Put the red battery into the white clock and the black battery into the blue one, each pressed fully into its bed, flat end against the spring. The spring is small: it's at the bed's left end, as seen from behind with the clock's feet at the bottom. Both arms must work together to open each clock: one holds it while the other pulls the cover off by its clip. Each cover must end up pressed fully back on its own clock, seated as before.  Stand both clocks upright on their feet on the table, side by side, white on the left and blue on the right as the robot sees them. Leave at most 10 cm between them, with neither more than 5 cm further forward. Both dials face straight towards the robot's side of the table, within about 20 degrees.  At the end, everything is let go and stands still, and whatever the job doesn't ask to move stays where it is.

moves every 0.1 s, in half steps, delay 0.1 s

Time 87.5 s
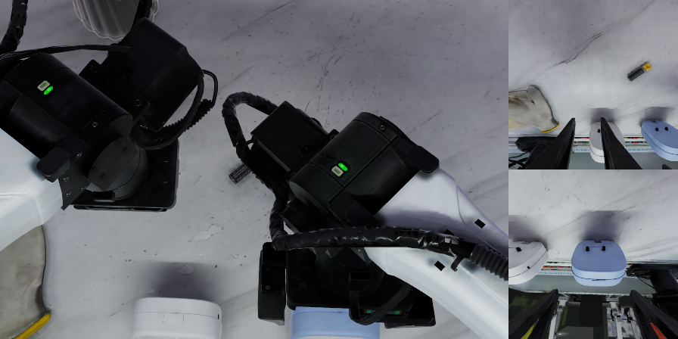C579 R522667245496589455600502496095 L473669279500600500600500497035

L503500503
hold
hold
hold
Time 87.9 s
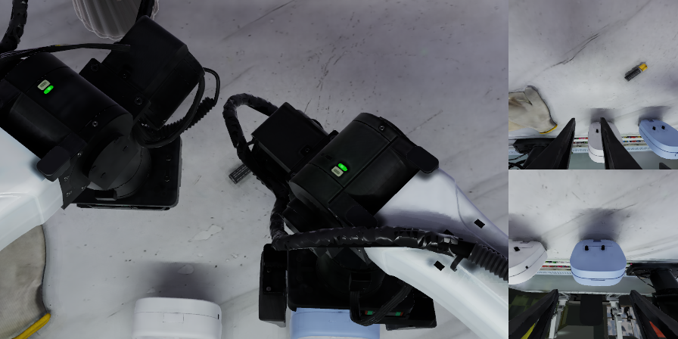C579 R522667245496589455600502496095 L474668279501600500600499496035

hold
R503510497494500500500
R504520493485500500500
R505528489481500501500
R504534491481500503500
R503536497486500505500
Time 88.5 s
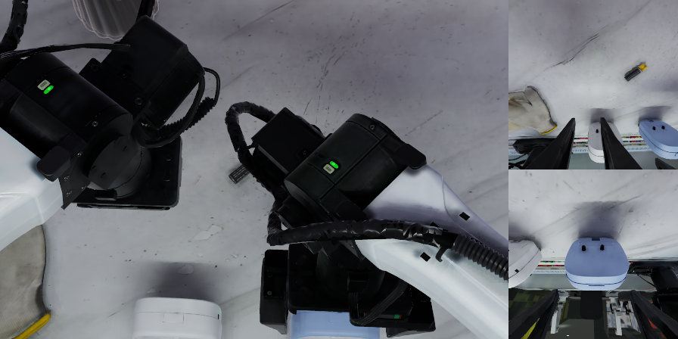C579 R523670242498585448600499495095 L474668279501600500600499496035

R497536503492500506500
R492542508496498507500
R491546512498498508500
R493548513498498506500
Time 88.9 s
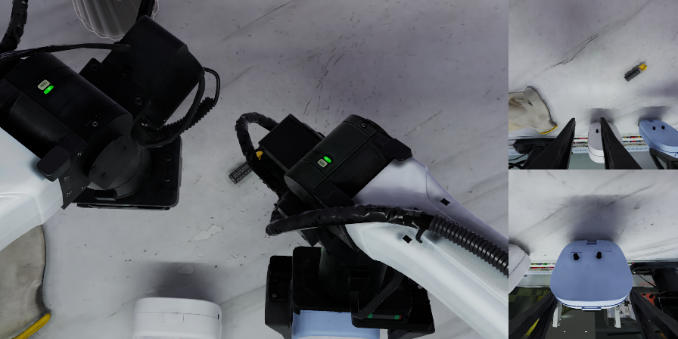C579 R523675241498582443600499495095 L474668279501600500600499496035

R495546513500500506500
R495534513500500506500
R495522513502500507500
R495510513502498507500
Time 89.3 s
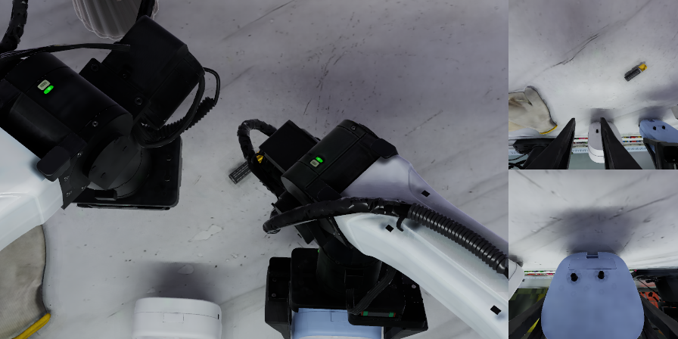C579 R523680241498581442600499495095 L474668279501600500600499496035

R495504511503498505500
R496502509
R496504509
R496504509
R496502509
R496502509
R496502509
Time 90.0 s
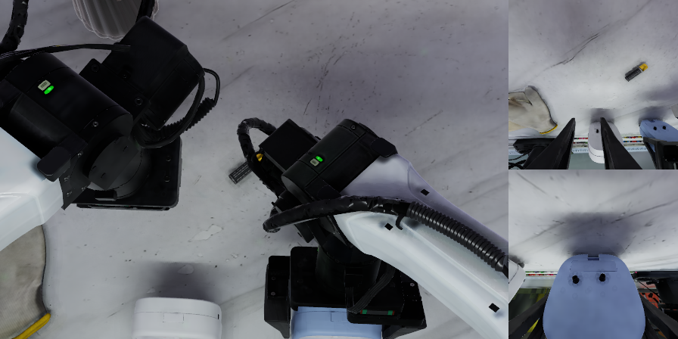C579 R523680242498582442600499496095 L474669279501600500600499496035

R496502509
R496502509
R496502507
R497500503
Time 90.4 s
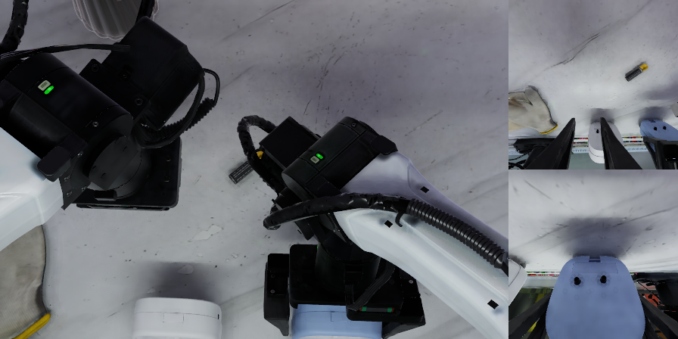C579 R523681243497582443600501496095 L474669279501600500600499496035

hold
hold
R500500500500500500484
R500500500500500500484
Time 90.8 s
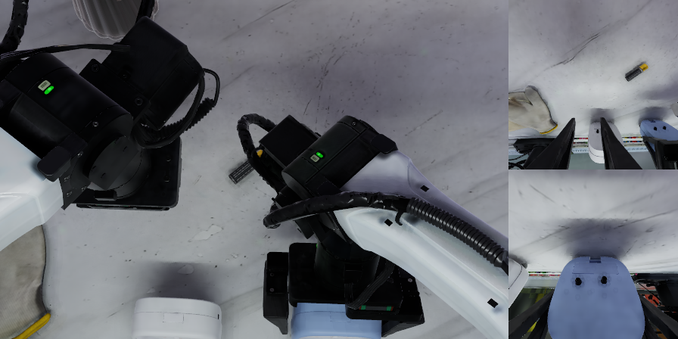C579 R523681243497582443600501496091 L474669279501600500600499496035

R500500500500500500488
R500500500500500500489
R500500500500500500489
R499494502506500502490
R501488502510500501490
R502476507525502498490
R503464511541502494490
R504456524566506494490
